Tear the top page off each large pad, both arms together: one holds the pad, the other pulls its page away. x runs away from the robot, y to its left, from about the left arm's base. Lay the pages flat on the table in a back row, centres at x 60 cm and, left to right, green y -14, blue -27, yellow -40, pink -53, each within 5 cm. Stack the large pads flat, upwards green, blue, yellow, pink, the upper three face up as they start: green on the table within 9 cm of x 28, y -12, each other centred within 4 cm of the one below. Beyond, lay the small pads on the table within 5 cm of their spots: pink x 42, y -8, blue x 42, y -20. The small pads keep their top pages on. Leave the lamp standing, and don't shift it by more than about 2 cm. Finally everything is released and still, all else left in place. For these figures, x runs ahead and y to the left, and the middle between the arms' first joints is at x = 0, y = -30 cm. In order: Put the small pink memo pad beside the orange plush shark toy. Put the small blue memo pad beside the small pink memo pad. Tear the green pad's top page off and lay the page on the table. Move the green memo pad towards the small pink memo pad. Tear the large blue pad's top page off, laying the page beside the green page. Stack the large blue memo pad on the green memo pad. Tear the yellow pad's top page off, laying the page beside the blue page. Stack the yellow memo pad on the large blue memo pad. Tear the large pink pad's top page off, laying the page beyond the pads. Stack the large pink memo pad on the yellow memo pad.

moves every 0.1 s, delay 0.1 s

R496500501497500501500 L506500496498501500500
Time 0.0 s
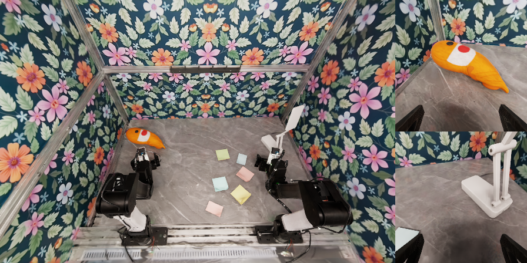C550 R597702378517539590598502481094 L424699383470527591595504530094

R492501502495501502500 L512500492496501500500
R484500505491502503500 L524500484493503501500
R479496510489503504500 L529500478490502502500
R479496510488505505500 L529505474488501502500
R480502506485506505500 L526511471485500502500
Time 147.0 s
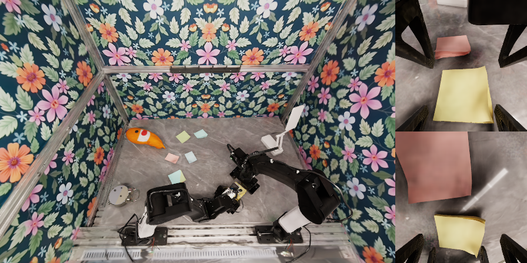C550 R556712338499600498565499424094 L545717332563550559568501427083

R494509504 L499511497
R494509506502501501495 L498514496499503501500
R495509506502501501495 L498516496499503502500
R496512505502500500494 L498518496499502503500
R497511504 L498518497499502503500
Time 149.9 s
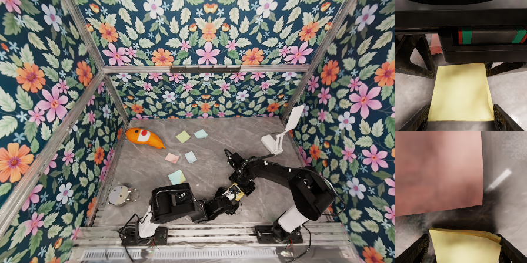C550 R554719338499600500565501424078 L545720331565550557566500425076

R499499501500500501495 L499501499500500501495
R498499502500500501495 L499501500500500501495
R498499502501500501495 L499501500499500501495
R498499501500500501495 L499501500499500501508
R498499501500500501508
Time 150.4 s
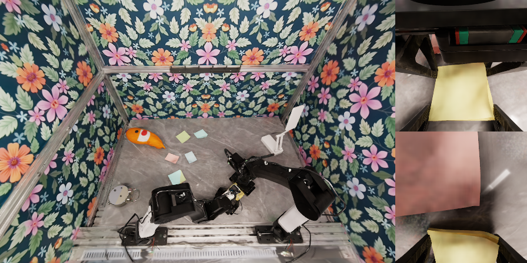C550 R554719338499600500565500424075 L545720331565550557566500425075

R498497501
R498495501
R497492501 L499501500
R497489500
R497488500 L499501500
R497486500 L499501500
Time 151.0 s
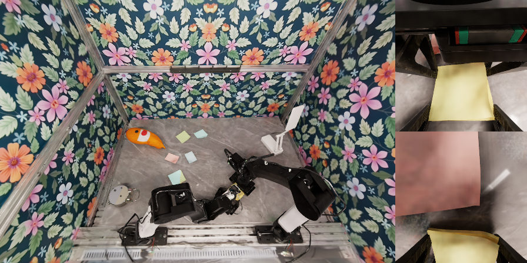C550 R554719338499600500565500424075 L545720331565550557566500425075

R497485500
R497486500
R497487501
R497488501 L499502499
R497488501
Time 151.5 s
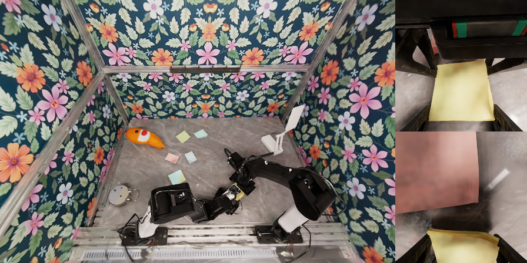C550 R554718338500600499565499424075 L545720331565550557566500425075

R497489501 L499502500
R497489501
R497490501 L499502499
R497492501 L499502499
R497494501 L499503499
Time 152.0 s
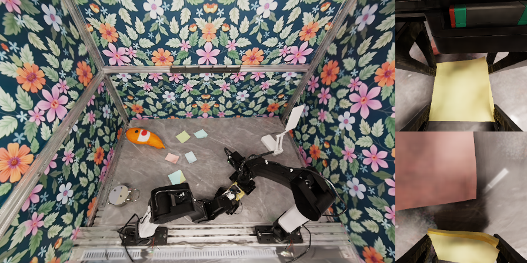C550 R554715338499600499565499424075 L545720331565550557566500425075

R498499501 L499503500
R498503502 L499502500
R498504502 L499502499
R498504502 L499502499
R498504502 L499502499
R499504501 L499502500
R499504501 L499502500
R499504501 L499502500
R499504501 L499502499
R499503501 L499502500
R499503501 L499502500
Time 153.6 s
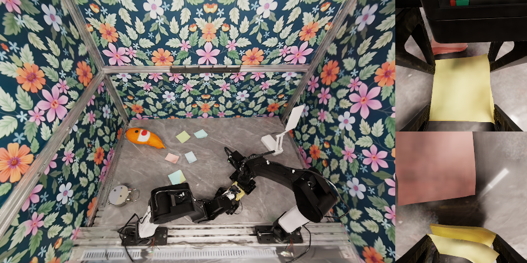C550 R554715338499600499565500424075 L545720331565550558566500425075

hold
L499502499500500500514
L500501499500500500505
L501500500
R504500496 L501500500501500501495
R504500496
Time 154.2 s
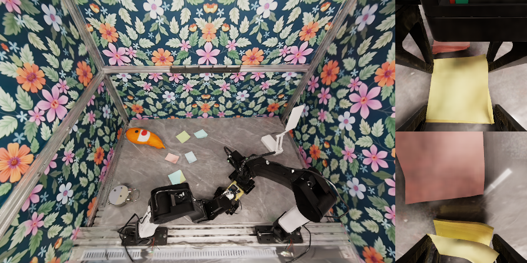C550 R553715339497600500565502424075 L544720332564550558567500426081

R504500496 L502500499
R504499496
R507496499 L502500500
R511492503 L503499501
R518484510 L504499501
R522478515 L504499502
R520478514 L504499502
R515479511 L504499502
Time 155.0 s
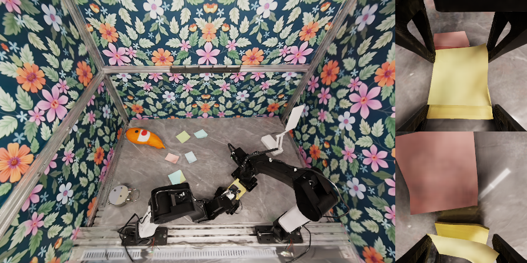C550 R557712343497600500563502423075 L545720332564550558567500426081

R514481506 L504499503
R512485501 L504499503
R510488499 L503500503
R508491497 L502500503501500500495
R507491496 L501499503501500500495
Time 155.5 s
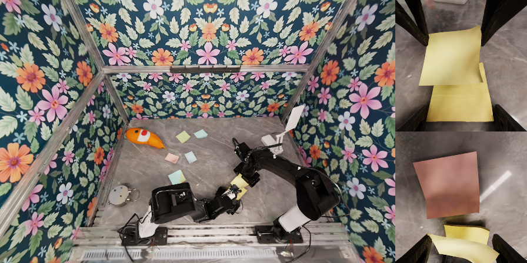C550 R559710345497600501565503424075 L546720332564550558567500426079

R506491497 L501499503501500500494
R506491497 L500500502500500500494
R505492498 L501500502500500500495
R504494499 L500500501500500500495
R503496499 L500496502501500500507
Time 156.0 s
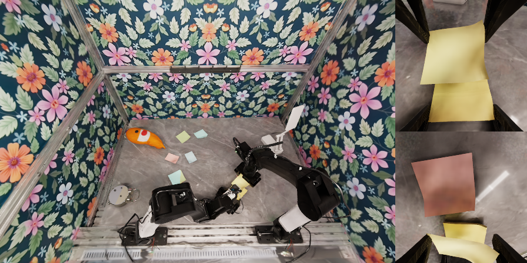C550 R560708345497600499565501424075 L546720332565550558566500425075

R502499500 L500493501
L500489501
L500486501
L501483501
L501480502
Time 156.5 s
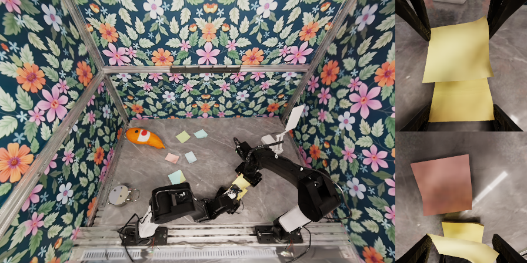C550 R561707344498600499565501424075 L546720332564551557566501425075

L500478502
L501476502
L502475503502499496500
L503475504502499495500
L504475504502499494500
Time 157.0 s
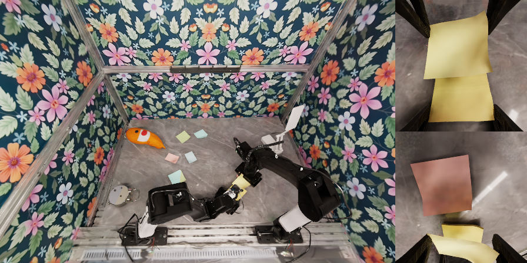C550 R561707344498600499565501424075 L545720331562555556566503425075

L505475504503499494500
L505476505503499494500
L506475505503499493500
L506476505503499493500
L507477505503499492500
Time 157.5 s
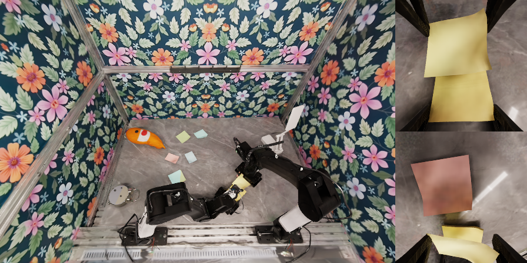C550 R561707344498600499565501424075 L544720331561556555565503424075

L507479505503499492500
L507482504502499493500
L506487503502499494500
L505491503501499496500
L503494502501499497500
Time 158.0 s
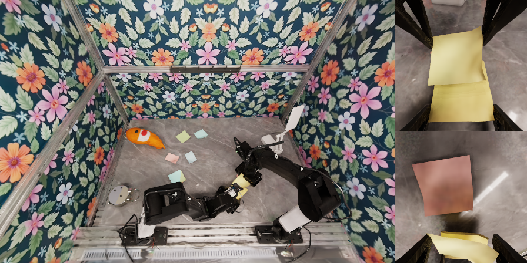C550 R561707345498600500565501424075 L546715332564552556565501424075

L502496502
L501497502
hold
hold
hold
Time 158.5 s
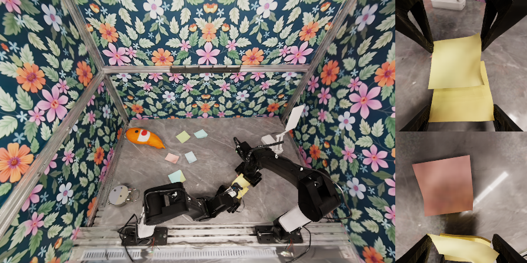C550 R561707345498600500565501424075 L546714332565551557565501424075

hold
hold
R499495503501498501500 L496494501
R498490507502495501500 L491488502
R495486517504490502500 L477485505499502500500
R493485524505487501500 L465485506499503501500
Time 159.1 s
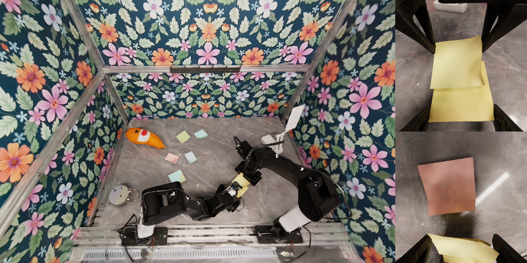C550 R560706347497600502567504426075 L545712333564550558567500425075

R494488524504485500500 L460488505500505501500
R494496526503484499500 L459496503500506503500
R495503527502483498500 L459504501499508503500
R494506530502483498500 L458508500498508504500
R494505525503486498500 L470510497498508503500
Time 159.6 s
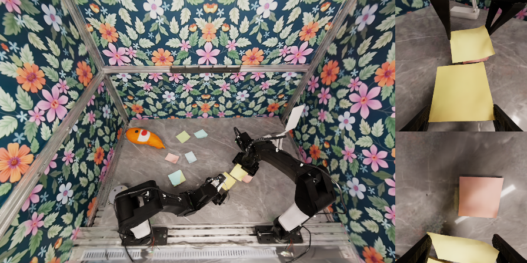C550 R557701357494599509578511438075 L528705340565549559567500426075

R492504528504486499500 L472509495498509503500
R491504531505485499500 L469511495498510503500
R490504537506484499500 L460511497498509503500
R492505529505486499500 L470510495499509503500
R492505530505486499500 L473510493498510502500
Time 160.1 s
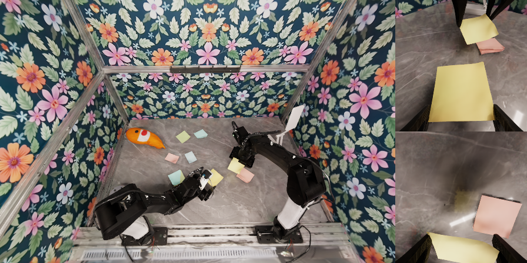C550 R555701370492599514587514453075 L511704345565548559567500426075

R491505532505485499500 L471513493497511503500
R489505538507484499500 L461514495497510503500
R490506530505487499500 L472514491497511503500
R490506530506487498500 L474515488496512504500
R489506533506486498500 L472517487495513504500
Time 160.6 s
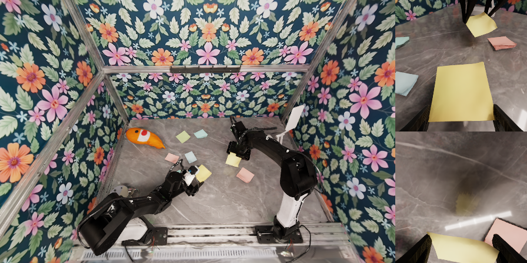C550 R552701380491598519593515468075 L498702349567546558565502424075

R488506538507484498500 L463517490495512504500
R491507531506487499500 L473518486494512503500
R491507531506487498500 L476519483493514502500
R490507533506486498500 L474519483493514502500
R488506540508485498500 L467517486493513501500
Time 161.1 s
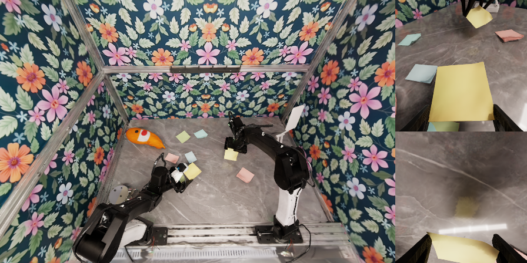C550 R549701391489596525597515484075 L482703354566548557564503423075

R490508531506487498500 L479514484494513500500
R490509532506486498500 L483513485495515499500
R488508536507485497500 L481514488496515498500
R487508541508484497500 L476515492496514497500
R487510544509483496500 L485516488496513497500
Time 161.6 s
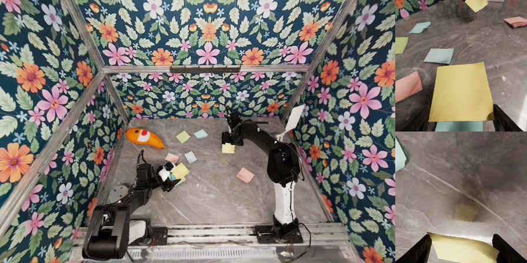C550 R546702403487594531599514499075 L468707356566551555562504422075

R487511544509482496500 L497513485497514496500
R487510541509483496500 L505511483497513495500
R488510536508485496500 L507508485496510494500
R489510530507486496500 L509505486496508494500
R490510526506488497500 L510503487496507494500
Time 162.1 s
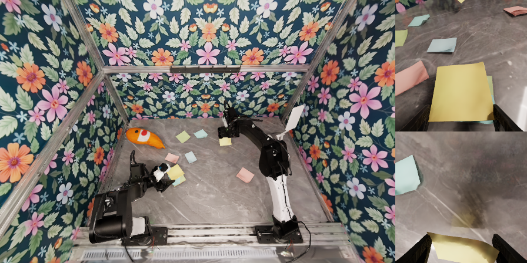C550 R542702419485591539598508520075 L462710356569552550556505418075

R492511522504490497500 L509503488496506494500
R493512519503491498500 L509503488495506494500
R494512515502493498500 L509503488495505494500
R496513508500495498500 L508502490495504495500
R496514507500495499500 L506501493497503496500
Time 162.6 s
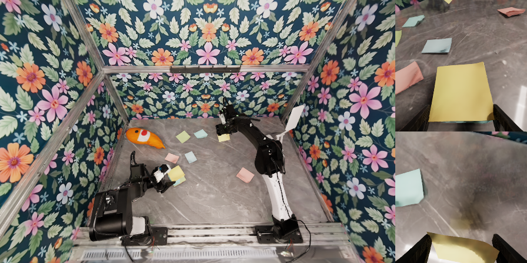C550 R540702425484589543596504528075 L464711354572551547554502416075

R495514508501495499500 L504501495498502497500
R495514511501494498500 L502501497
R494514513502494499500
R495513510501495499500
R496514505500497499500
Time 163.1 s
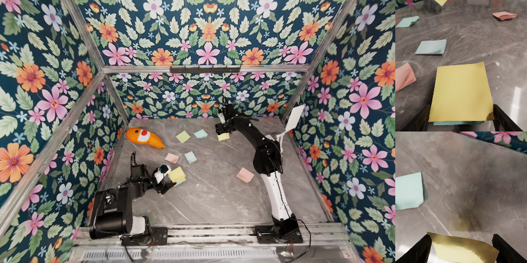C550 R540702428483588544595502532075 L465711353575549544552499415075

R496512505
R496512504
R496512504
R496513504
R497511503
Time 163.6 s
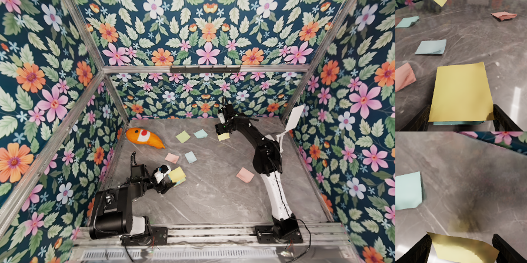C550 R540703428484588544594501533075 L465711353575549544552499414075

R497506503
R497500503
R497497503
R498497502
R499498501
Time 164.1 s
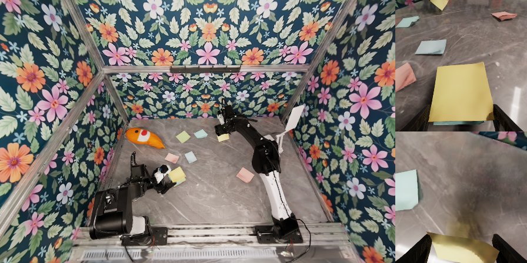C550 R540706429484589544594500534075 L465711353575549544552499415075

hold
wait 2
R499505503 L500503500
R497510508 L500506500
R495519514502500501500 L500510500
R494526514502500501500 L500512501
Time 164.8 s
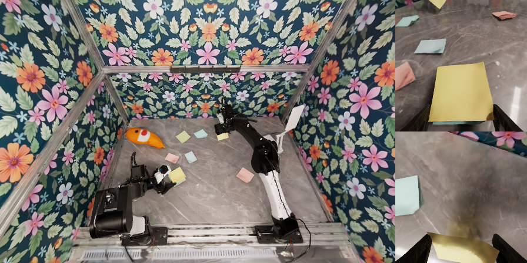C550 R538706432483587546594500534075 L465712352575550544552498415075

R495527512502500501500 L500511501
R496521511 L499507503
R496515511503500502500 L499504503
R496514510504500502500 L499503503
R496514509504499502500 L499503502
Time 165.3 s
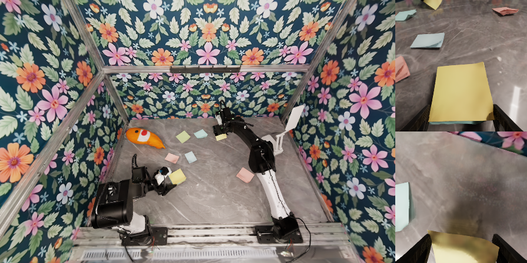C550 R537713437482585549594501534075 L465716352575550544552498415075

R497516507 L500504502
R497517506502500501500 L500504501
R498517504 L500503501
R498517503501500500500 L500503501
R499519502 L500503501
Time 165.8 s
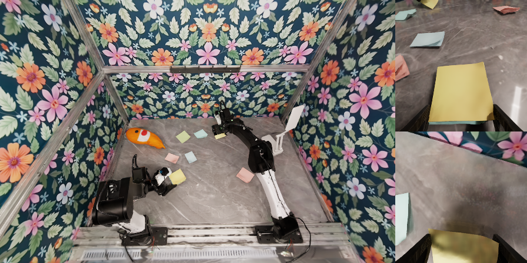C550 R535714440480582554594501534075 L465717353575549545552499415075

R500518500 L500503501
R501518499 L500502501
R501515497
R502514497
R502513497
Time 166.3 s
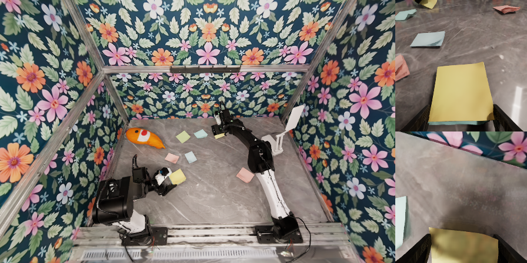C550 R535715441479581555594501534075 L465717353575549545552499415075

R502513497498500499520
R502512496498500499520
R502510496498500500511
R501503499
R499498501
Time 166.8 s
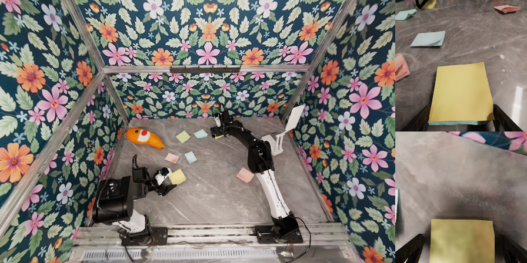C550 R536719440480583552594501535094 L465717353575549545552499415075

R499497501
R499497501 L500500500500500501519
R500498500 L500500500500500500519
R500498500 L500500500500500500511
hold
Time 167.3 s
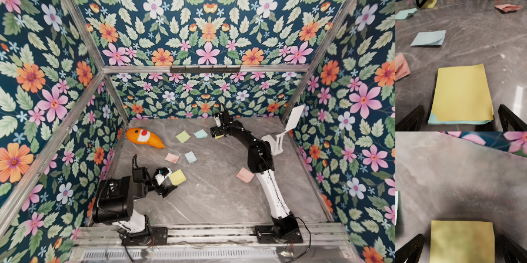C550 R535719440480582553594501535094 L465717353574550545552499415093

R500498500
R500498500
R500498500
R500498500
R500498500
R500498500
R500498500
R500498500
R500498500
R500498500
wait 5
R501490499 L501492500
R501483499499501500500 L502484500
R504467491496505502500 L514471500500498500500
R507452484494509503500 L525462500499496500500
R512460473490512504500 L535470500498495500500
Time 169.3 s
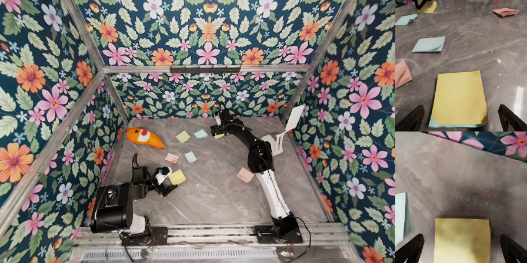C550 R536715439480583552594502533094 L468712353575549545551502414093

R515462466489513505500 L536484500495491500500
R517462464490514505500 L536498501492489500500
R513472473493510504500 L520501505494488500500
R513483472493511504500 L519497511499487500500
R515493467492512503500 L523496513501487500500
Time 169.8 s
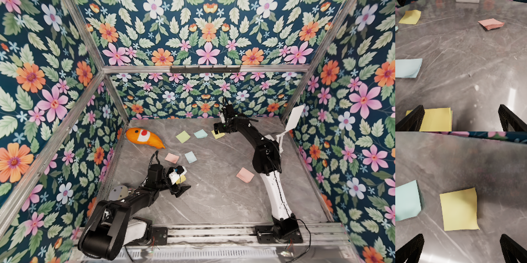C550 R540704429482588544598510519094 L484706349574552543551498414093

R517496459490513504500 L536496509502489500500
R512488473495510504500 L523496511502489500500
R512482476497511504500 L522493516503488499500
R513484473497512504500 L527488519505487498500
R516490463494514503500 L540488516505489498500
